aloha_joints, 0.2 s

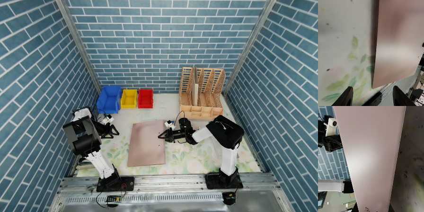R joints 36 112 41 45 -52 68, 252 48 67, -3 96 -28, 0 -28 -96, 18. L joints 29 104 73 -81 34 36, 255 339 102, -1 -64 -77, 0 -77 64, 53. Camera -165 75 848, 67 -2 -75, -2 -100 1
[0.513, 1.815, 1.270, -1.419, 0.585, 0.633, 0.60, 0.631, 1.955, 0.710, 0.778, -0.905, 1.193, 0.21]

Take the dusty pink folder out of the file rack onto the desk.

[0.513, 1.815, 1.270, -1.419, 0.585, 0.633, 0.59, 0.634, 1.952, 0.707, 0.762, -0.894, 1.198, 0.37]
